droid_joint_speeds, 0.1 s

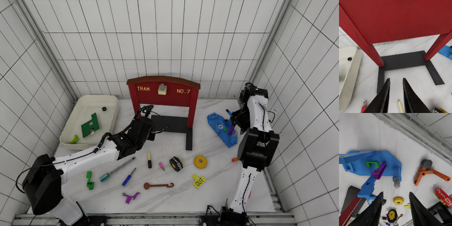R joints -16 123 120 -86 -1 46, 400 -417 137, 1 0 -100, -88 -47 -1, 51. L joints -46 93 68 -10 -30 -15, 384 34 199, 85 -16 -50, -22 -97 -6, 25. Camera -120 -62 880, 64 0 -76, 0 -100 0

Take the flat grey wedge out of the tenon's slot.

[0.00, 0.00, 0.00, 0.00, 0.00, 0.00, 0.46, -0.02, -0.01, 0.05, 0.03, -0.04, 0.01, 0.72]
